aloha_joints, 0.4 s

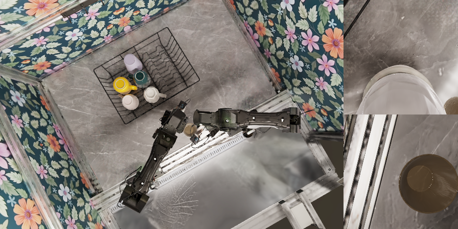R joints 59 69 58 -62 -17 -43, 86 -73 152, -12 38 -92, 97 26 -2, 38. L joints -56 85 65 -41 0 -2, 203 1 139, 27 -39 -88, -82 -57 0, 70. Camera 170 44 1216, 5 -2 -100, -48 -87 0
[-0.978, 1.492, 1.135, -0.707, -0.008, -0.029, 0.73, 1.032, 1.204, 1.011, -1.090, -0.296, -0.754, 0.40]

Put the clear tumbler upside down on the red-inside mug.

[-0.975, 1.503, 1.128, -0.679, -0.012, -0.024, 0.36, 1.032, 1.204, 1.011, -1.090, -0.296, -0.754, 0.40]
